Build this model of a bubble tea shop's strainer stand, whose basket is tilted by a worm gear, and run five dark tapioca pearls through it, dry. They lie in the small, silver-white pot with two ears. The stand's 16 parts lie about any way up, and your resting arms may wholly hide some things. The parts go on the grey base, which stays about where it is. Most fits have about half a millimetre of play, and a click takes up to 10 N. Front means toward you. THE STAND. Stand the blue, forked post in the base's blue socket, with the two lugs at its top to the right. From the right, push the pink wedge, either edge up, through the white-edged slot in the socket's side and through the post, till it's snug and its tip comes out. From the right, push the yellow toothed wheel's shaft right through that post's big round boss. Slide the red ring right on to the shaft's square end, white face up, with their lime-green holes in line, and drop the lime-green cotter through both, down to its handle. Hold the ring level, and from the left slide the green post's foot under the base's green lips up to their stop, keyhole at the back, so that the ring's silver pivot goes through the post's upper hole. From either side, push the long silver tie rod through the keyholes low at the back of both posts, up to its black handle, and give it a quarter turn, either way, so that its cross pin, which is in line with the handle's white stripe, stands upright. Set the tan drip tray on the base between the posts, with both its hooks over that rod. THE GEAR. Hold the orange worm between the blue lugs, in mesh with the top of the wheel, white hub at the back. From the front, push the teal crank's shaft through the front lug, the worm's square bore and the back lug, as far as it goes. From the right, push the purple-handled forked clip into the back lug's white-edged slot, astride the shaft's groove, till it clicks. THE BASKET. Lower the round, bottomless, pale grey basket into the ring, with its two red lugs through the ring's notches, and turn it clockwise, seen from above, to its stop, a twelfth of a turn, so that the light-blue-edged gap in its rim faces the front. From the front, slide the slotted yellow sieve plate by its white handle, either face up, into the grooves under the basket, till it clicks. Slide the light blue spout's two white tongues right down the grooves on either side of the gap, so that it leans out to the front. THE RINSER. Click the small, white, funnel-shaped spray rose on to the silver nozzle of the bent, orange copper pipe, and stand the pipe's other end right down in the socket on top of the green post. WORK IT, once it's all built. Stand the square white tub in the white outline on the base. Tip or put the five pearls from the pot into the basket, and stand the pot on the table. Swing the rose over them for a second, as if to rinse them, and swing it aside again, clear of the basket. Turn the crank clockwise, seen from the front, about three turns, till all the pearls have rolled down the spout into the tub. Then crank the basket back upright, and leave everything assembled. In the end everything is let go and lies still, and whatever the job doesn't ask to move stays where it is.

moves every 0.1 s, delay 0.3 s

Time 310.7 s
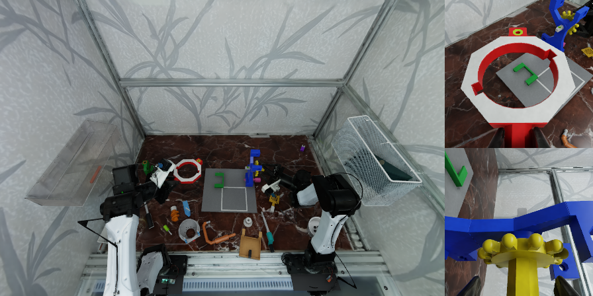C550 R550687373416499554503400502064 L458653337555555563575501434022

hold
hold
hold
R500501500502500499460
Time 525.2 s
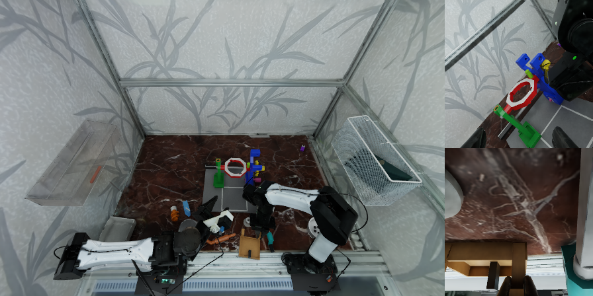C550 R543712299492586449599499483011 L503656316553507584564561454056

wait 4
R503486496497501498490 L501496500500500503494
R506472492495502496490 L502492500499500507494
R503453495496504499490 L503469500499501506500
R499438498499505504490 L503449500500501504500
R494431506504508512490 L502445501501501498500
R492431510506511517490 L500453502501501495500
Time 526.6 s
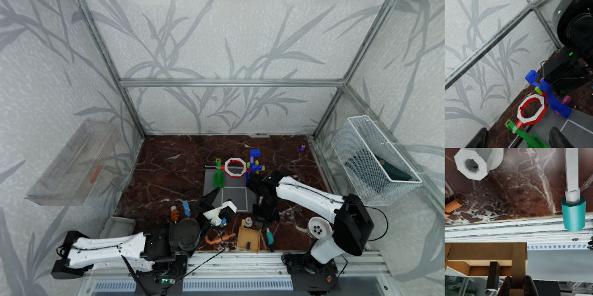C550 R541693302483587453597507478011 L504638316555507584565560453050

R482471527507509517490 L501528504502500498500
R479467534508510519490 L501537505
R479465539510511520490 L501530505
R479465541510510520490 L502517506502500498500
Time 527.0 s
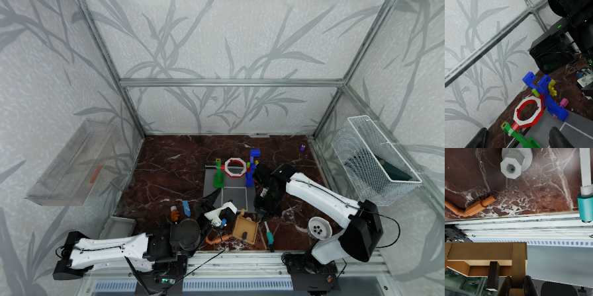C550 R538683308466586461592522467011 L506642316556505583565559452050

R480466544510510520490 L503510506502500499500
R484473532508507515490 L502504505
R486474532508506515490 L504503507
R488474532507506514490 L506500510
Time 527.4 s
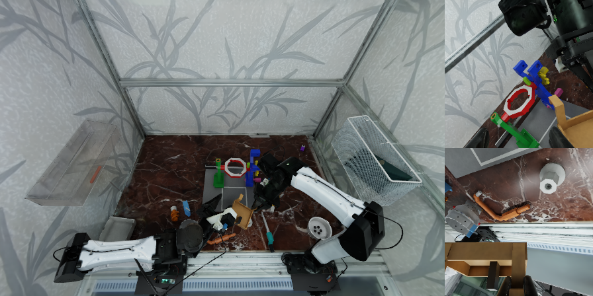C550 R534676319450582473584537459011 L506654318556507583564560452050

R488472534508506515490 L507500511
R489473533508506514490 L506498509503501499500
R490476525508504512490 L504494507503501498500
R492478522507503511490 L503495508503500498500
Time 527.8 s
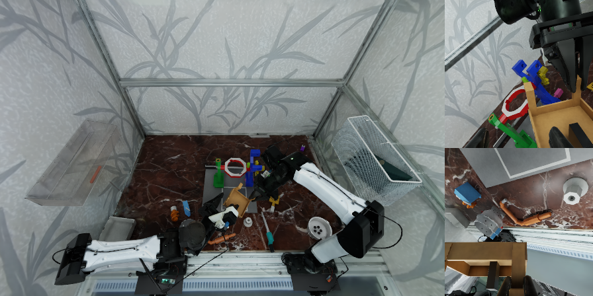C550 R532672327441578480577546455011 L508656320556507583564560452050

R494479520507503509490 L502499510502499500500
R495480519507502508490 L502500511
R495481518507502508490 L501500510501498501500
R496482517506502508490 L501498509
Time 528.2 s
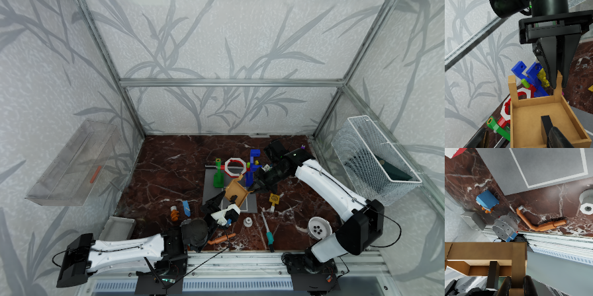C550 R531669333436575486571552452011 L509656322556507583564560452050

R496482517506502508490 L501497509
R496481517507502507490 L501495509502498499500
R495482514507501507490 L501494507
R495483512506500507490 L501493505
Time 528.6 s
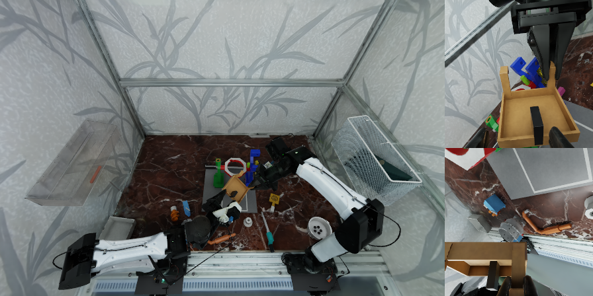C550 R531668336434574489569554451011 L510658324555509583563561452050

R495484510506500506490 L499491505
R495485509506500506490 L499491504
R495485508506499506490 L499491504
R495485508506499506490 L499492503
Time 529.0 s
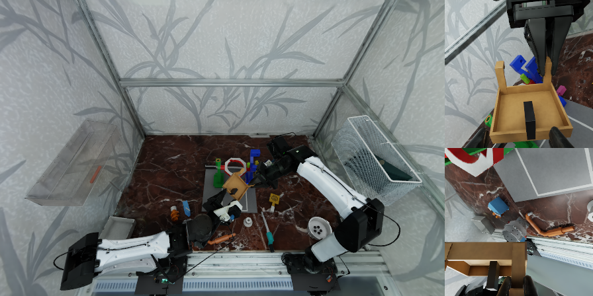C550 R532667338433574491567555451011 L510659325554509584563561452050

R495486507505499505490 L499492503
R497490505504500504490 L500494502
R498495502502499502490 L500495501
L501497500
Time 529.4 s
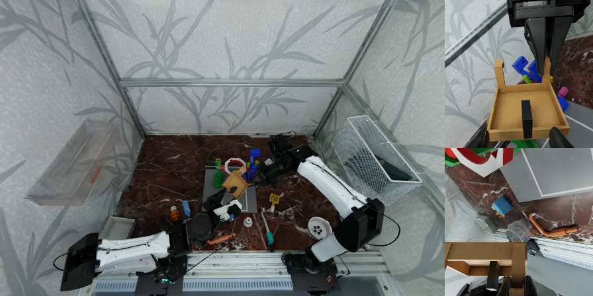C550 R531665340431572492566558452011 L510659326554508584564561453050

hold
hold
hold
hold
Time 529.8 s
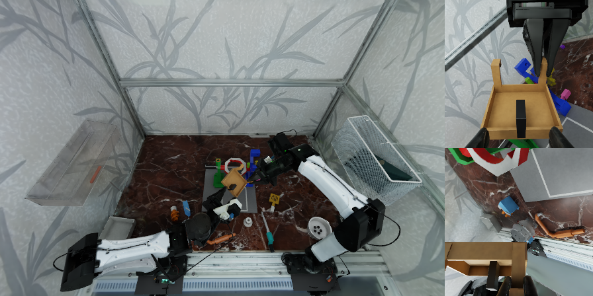C550 R530663341429570494564561453011 L510657327554507584564561454050

L503499503499499498500
L506498506497498496500
L509498509498498497500
L508498510499499497500
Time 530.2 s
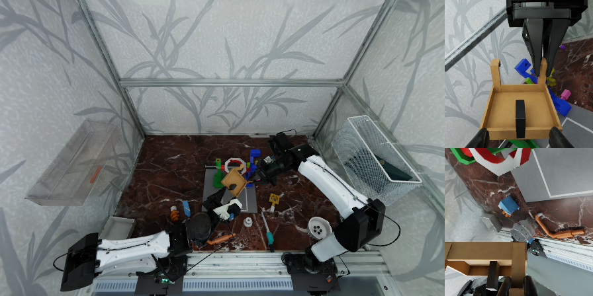C550 R530663341429570494564561454011 L510657327554507584564562454050

L506499509
L504500508
L503500507499500499500
L502501507
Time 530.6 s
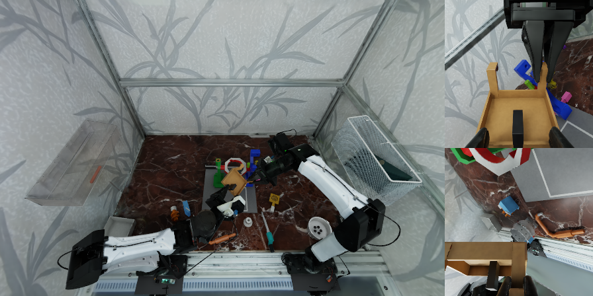C550 R530663341429570494565561454011 L513657329552507585565561455050

L502502507499499500500
L502504506
L501503503
hold
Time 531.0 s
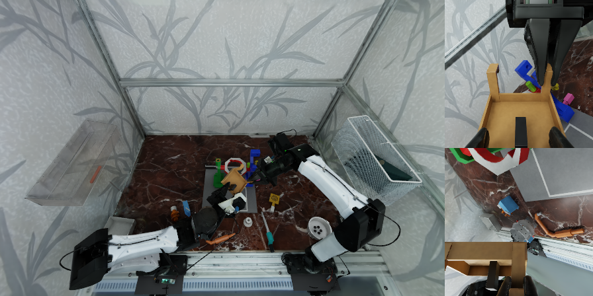C550 R530663341429570493565561454011 L514657332552507585566561455050

hold
hold
L500499501500500499460
L500500501500500499460
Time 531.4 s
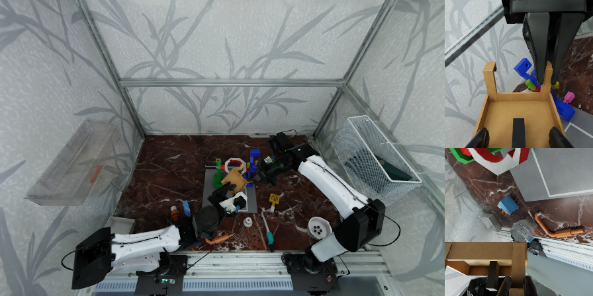C550 R530663341429570493565561454011 L514659333551508586565561455050

L500500500499500499469
L499500500499500499489
L499501500499499499491
L499501500499499499491
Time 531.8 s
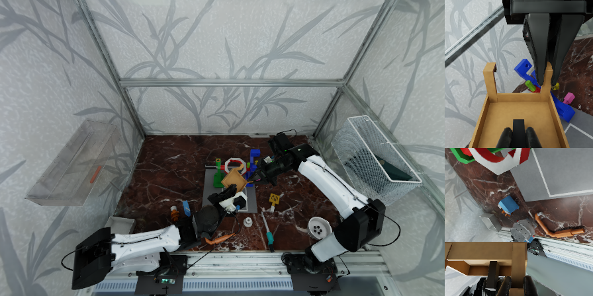C550 R530663341429570493564561454011 L514658333552508585565561455011

L499501500499499499491
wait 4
R500500500500500500535
R500500501500500500535
R500500498499499500525
R501500495
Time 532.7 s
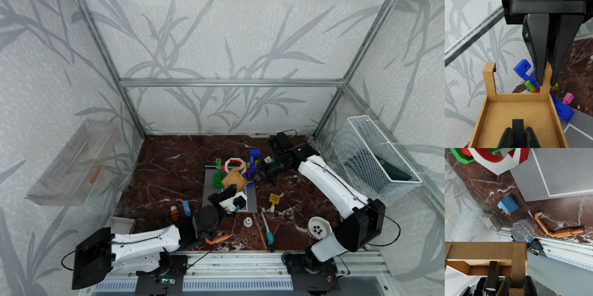C550 R530663341429570493565561454011 L514658333552508585565561454010

R509492494497498500500
R518485493497498500500 L500500500502501502491
R522477499499499500500
R523476502501500500500
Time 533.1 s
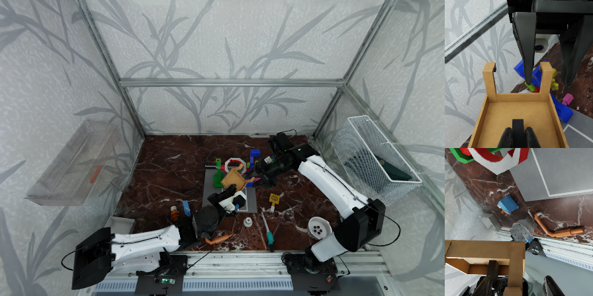C550 R530663340429570493565560454045 L514658333551508586567558454010

R514486499
R507496495
R501502493496498500500
R499502494496499500500
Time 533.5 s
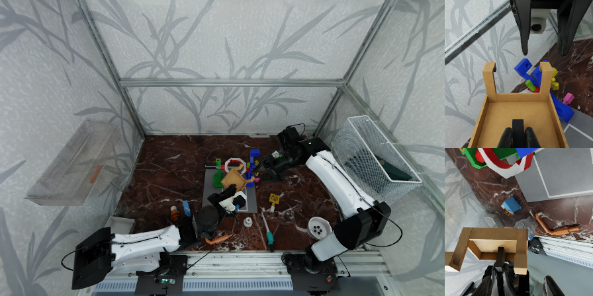C550 R536656343429570496564562454045 L514658333551508586567559455010

R499502495497499501500
R499501496
R499501497
R499502497
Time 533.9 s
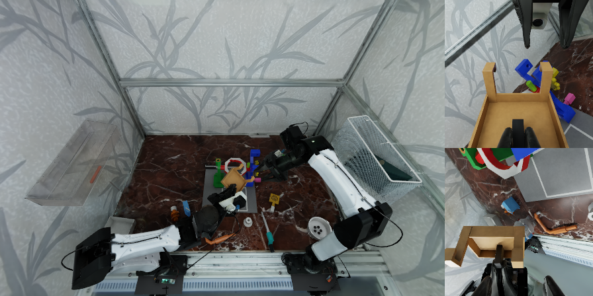C550 R539655342429571496564561454045 L514658333551508586566560455010

R499502499
R500502499
R500502500
hold
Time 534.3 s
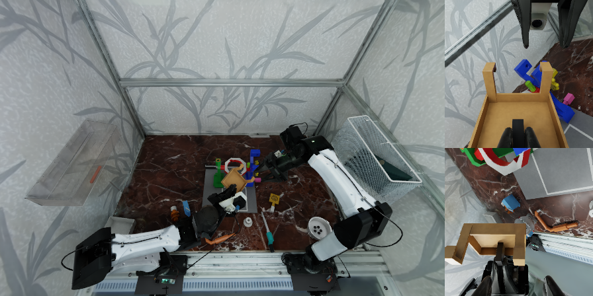C550 R538654342429570494564562454045 L514658333552508585566560455010

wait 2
L491503493498497501491
L483506485497495503491
L480509481495495501491
L481513481493495500491
L484524489488492499491
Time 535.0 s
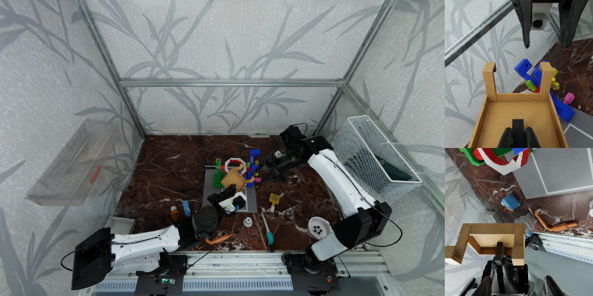C550 R538655342429570494564561453045 L513658332551508586566560455010

L487534493484490499491
L486542498480487497491
L485547501477484496491
L482548503478481495491
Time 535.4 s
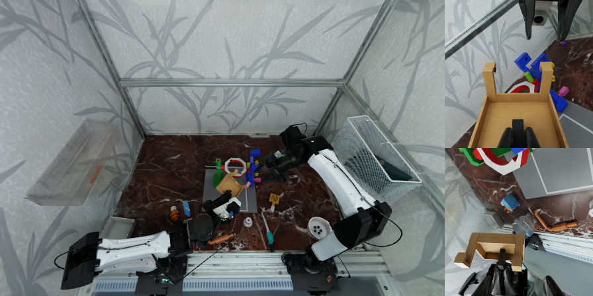C550 R538655342429570494564561453045 L509660326549511586569555453010

L481545502479479495491
L478536501482476493491
L475530501485474492491
L473526501489473491491
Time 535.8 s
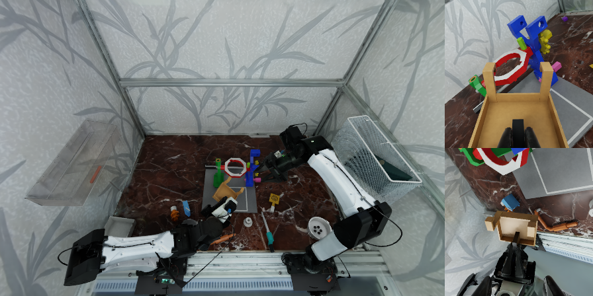C550 R538655342429570494564561453045 L505674326539528588577543452010

L470524502492472492491
L475518503496474492491
L479512505499475491491
L491505509503477488491
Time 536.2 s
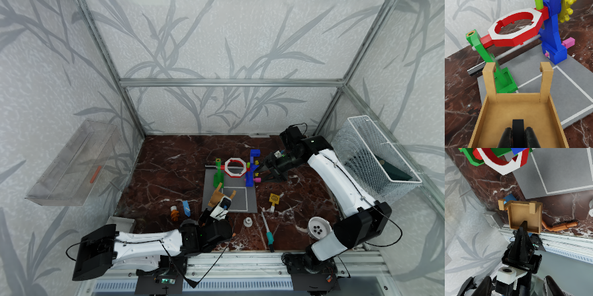C550 R538655342429570494564561453045 L500685327523541588589529464010

L501502512506479486491
L514501517509484487491
L524501520512488488491
L530499524513492489491
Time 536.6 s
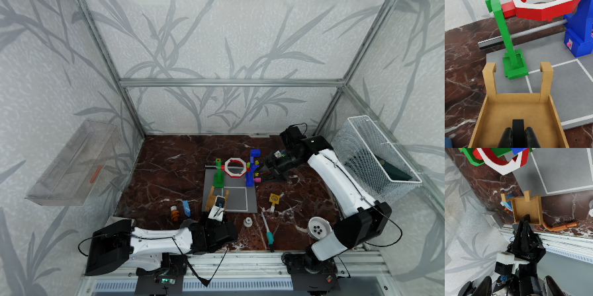C550 R538655342429570494564561453045 L497692328508544589597518482010

L534496526514494490491
L535492527514496491491
L535490528515498492491
L529490528516498493491
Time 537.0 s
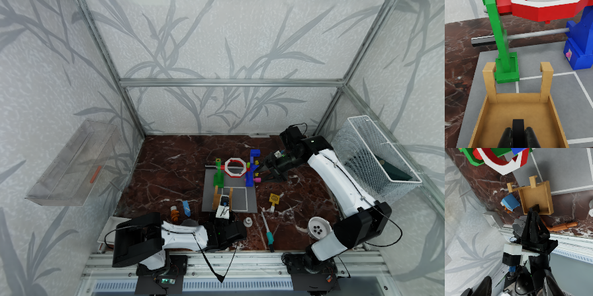C550 R538655342429570494564561453045 L504697333505539592599508491010

L524490527516497494491
L520494525515497495491
L517496524514497496491
L512499525512497498491
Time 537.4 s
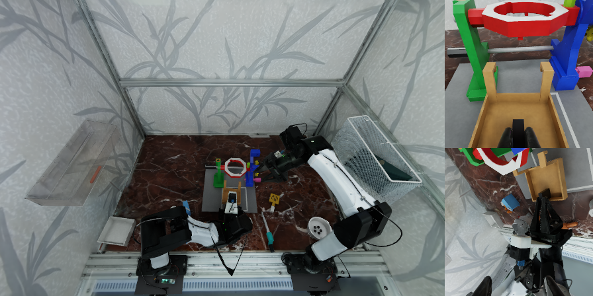C550 R538655342429570494564561453045 L514699340508529595600501491010

L508500525510497499491
L506499521508498499491
L504500517505499500491
L503503513503499501491
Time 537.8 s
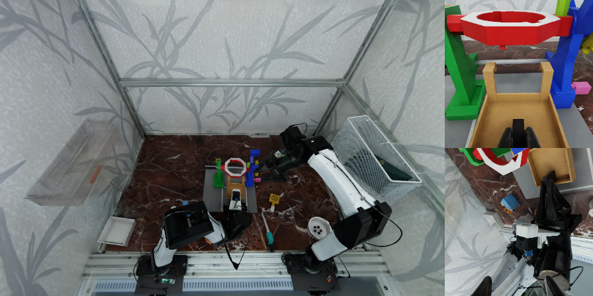C550 R538655342429570494564561453045 L519701347508519598600498492010

L502505512501499503491
L502508511500499504491
L501510509499499504491
L501511509499499504491
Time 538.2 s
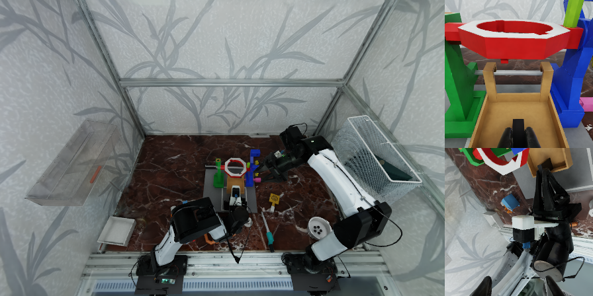C550 R538655342429570494564561453045 L519701353506512599600496494010

L501512508498499505491
L501511508498499505491
L501510505498499505491
L502510502498500505491
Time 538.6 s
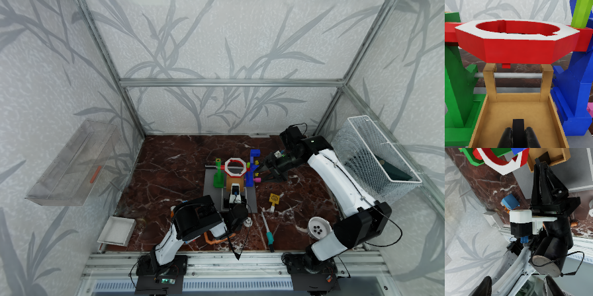C550 R538655342429570494564561453045 L518702356505512599600496496010

L502511501498500505491
L502512500498500505491
L501512500498500505491
L501510500498500505491
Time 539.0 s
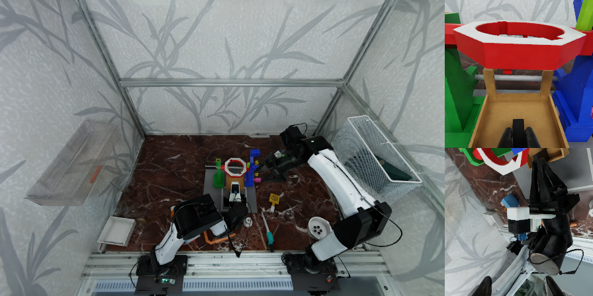C550 R538655342429570494564561453045 L518701358504512599600495496010

L500505500499500504491
hold
hold
hold
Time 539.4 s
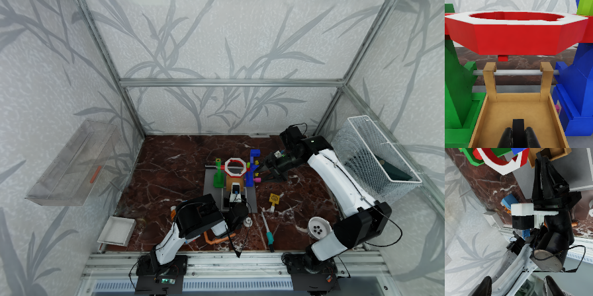C550 R538655342429570494564561453045 L519704358504513599600499496010

hold
hold
hold
L502501506
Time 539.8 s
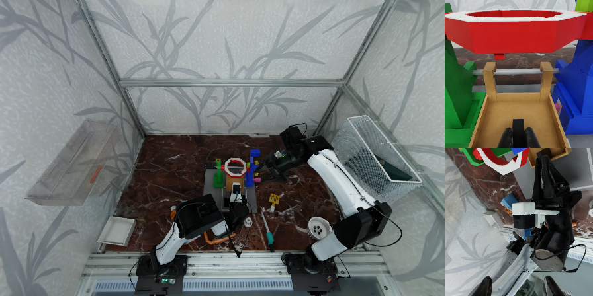C550 R538655342429570494564561453045 L519704358504514599600500496010

L504502512500502499491
L503503517
L500504518500501500491
L501501512
L503500509
L503500509
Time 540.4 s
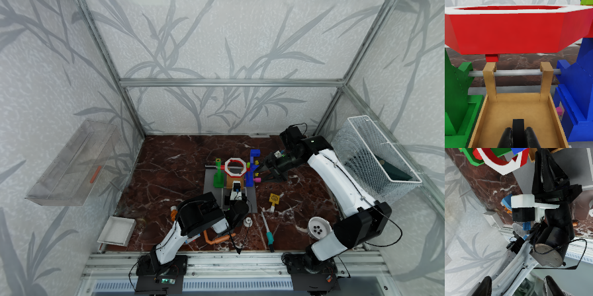C550 R538655342429570494564561453045 L519705361504514599600501496010

L502500510
L501500508
L500498508501500497491
L500497508501499497491
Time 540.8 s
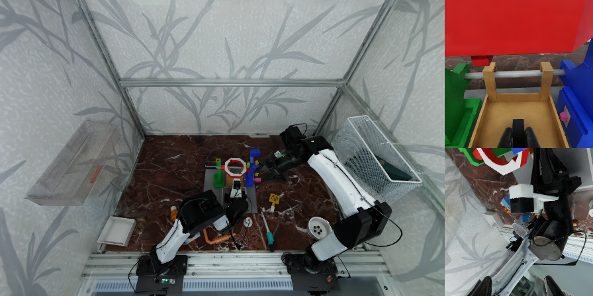C550 R538655342429570494564561453045 L519707364504515599600502496010

L499497509501498497491
L499498509501498497491
L499499505
L499500503
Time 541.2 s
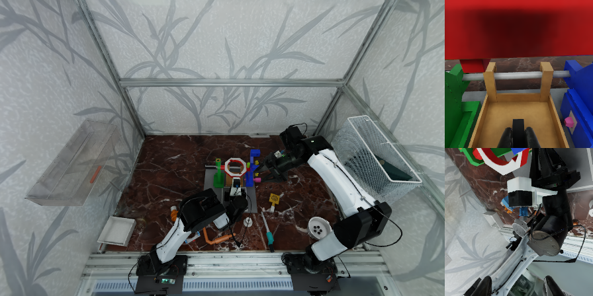C550 R538655342429570494564561453045 L519707367503515599600502497010

hold
hold
hold
hold
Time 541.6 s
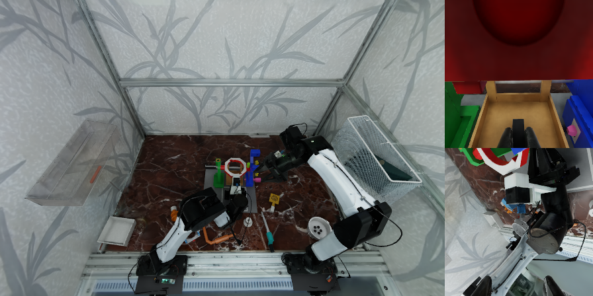C550 R538655342429570494564561453045 L519707369502514599600501498010

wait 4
L501502500
L502504500501501498491
L501506500
L501506500
L500504500
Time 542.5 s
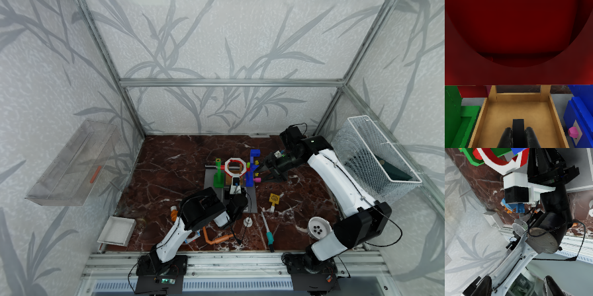C550 R538655342429570494564561453045 L518707369502514599600500498010

L500504500501500499491
L500503500
hold
hold
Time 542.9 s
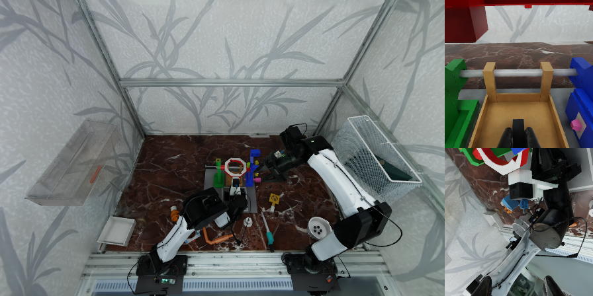C550 R538655342429570494564561453045 L518710369502514599600500498010

L499502499
L499502499
L499502499
L499502499
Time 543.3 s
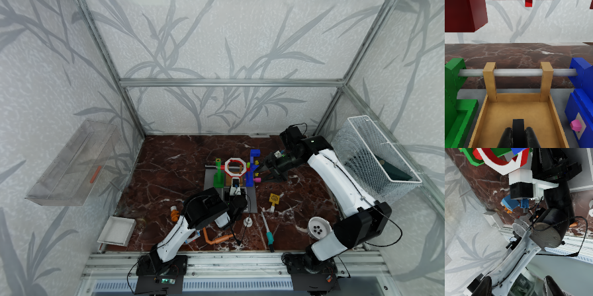C550 R538655342429570494564561453045 L519711369502514599600499498010

L499502499
L499502499
L499502499
L499502499
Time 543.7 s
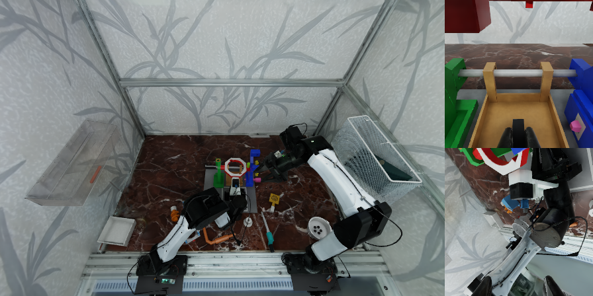C550 R538655342429570494564561453045 L519710369502513599600499498010

L499502499
L499502499
L499502499
L499502499
L499502499
L499502499
L499502499
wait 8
L500502500499500501540
L500502500499500501540
L501500500499500500531
L502496501
L503496501
L503496501
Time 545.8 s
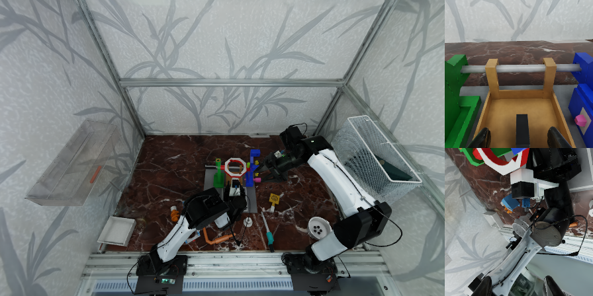C550 R538655342429570494564561453045 L518712369502514599600501498049

L503496501
L502496501
L502496501
L502497501
L502497501
L501497501
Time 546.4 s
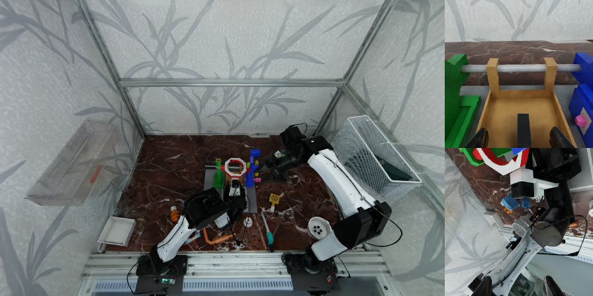C550 R538655342429570494564561453045 L518712369501514599600500498051

R504497497499499500500 L498495489501498499500
R508494495498498500500 L494494477501496499500
R510492496 L493493466500496499500
R511488499500499499500 L493489459500497500500
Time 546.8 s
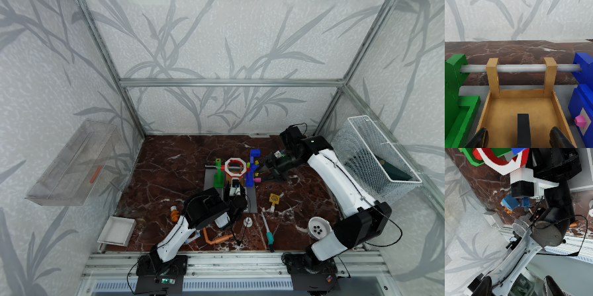C550 R538655342429570494564561453045 L518712369501515599600501499051

R508488499502498499500 L493481464500498499500
R505490499503497498500 L491475471499498500500
R503493500503497498500 L488468475498499499500
R501495501504496497500 L487464475497501500500
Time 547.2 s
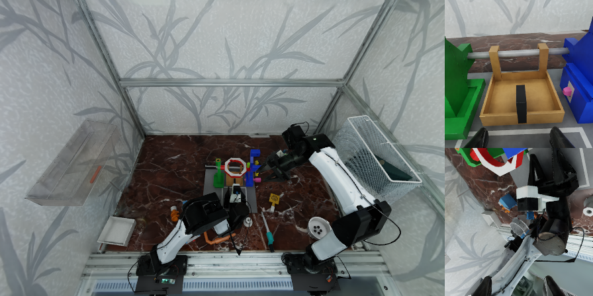C550 R541654342429571493565560454045 L518712358503518598600505496052

R500495501504497498500 L486470479497501500500
R499494502505496498500 L484473478496501500500
R497494502506495497500 L482477477496502501500
R496494502506495498500 L482482479496502501500
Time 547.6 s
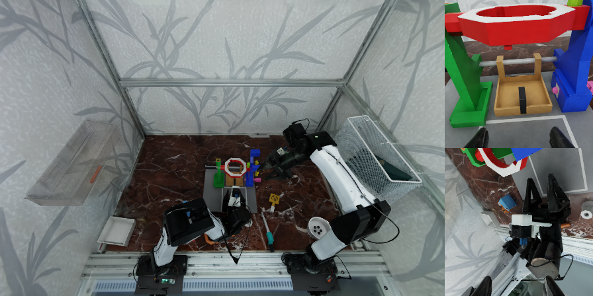C550 R542652343431572493567561458045 L516701350506521598600504493052

R494495502507493497500 L482485484495502502500
R493494503508493497500 L480491489494502504500
R490494505510492497500 L477498494492502509500
R490494504510491497500 L476502498490502512500
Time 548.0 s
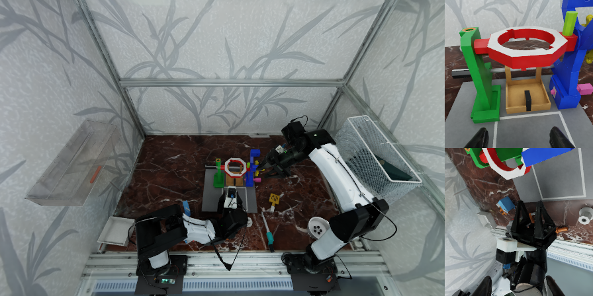C550 R541652344433574494570561463045 L512691344509524597599503490052

R489494505511491497500 L475510505487501514500
R489494506511491497500 L474514510486501516500
R489495505511492497500 L475516514484500516500
R488495505511492497500 L476516515483500515500
